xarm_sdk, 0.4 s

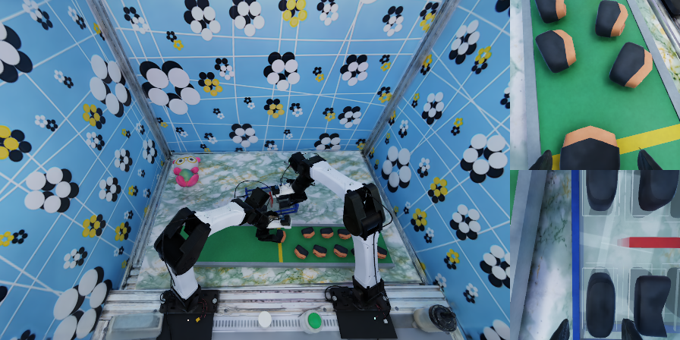R 371 -83 85, -8 33 -94, 98 19 -1, 39. L 221 -28 83, -18 -69 -70, -97 24 1, 65. Camera -112 64 893, 63 0 -77, -1 -100 -1
right.set_servo_cartesian([371.1, -82.9, 84.8, -179.1, -20.0, 100.6])
right.set_gripper_position(358)
left.set_servo_cartesian([220.6, -27.5, 82.5, 178.9, -45.7, -103.0])
left.set_gripper_position(599)

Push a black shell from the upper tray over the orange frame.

right.set_servo_cartesian([375.5, -83.3, 67.9, -179.9, -19.3, 100.0])
right.set_gripper_position(352)
left.set_servo_cartesian([225.1, -27.3, 59.5, 178.4, -44.2, -102.1])
left.set_gripper_position(608)
